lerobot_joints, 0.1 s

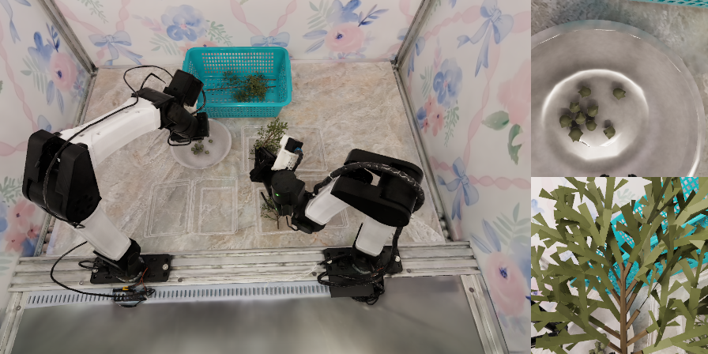R joints 60 97 20 72 40 43, 278 -43 136, 94 34 -8, 21 -74 -64, 7. L joints -27 97 73 -44 -3 -29, 354 132 113, 36 -14 -92, 1 -99 15, 12. Camera -169 -39 838, 46 -2 -89, -4 -100 0
{"right_j1.pos": 60.0, "right_j2.pos": 97.0, "right_j3.pos": 20.0, "right_j4.pos": 71.6, "right_j5.pos": 39.9, "right_j6.pos": 43.2, "right_grip.pos": 7, "left_j1.pos": -27.0, "left_j2.pos": 96.7, "left_j3.pos": 73.3, "left_j4.pos": -43.6, "left_j5.pos": -3.3, "left_j6.pos": -29.1, "left_grip.pos": 12}

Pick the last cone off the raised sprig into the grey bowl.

{"right_j1.pos": 60.0, "right_j2.pos": 97.0, "right_j3.pos": 20.0, "right_j4.pos": 71.6, "right_j5.pos": 39.9, "right_j6.pos": 43.2, "right_grip.pos": 0, "left_j1.pos": -26.2, "left_j2.pos": 99.0, "left_j3.pos": 68.7, "left_j4.pos": -31.6, "left_j5.pos": -1.4, "left_j6.pos": -22.9, "left_grip.pos": 0}
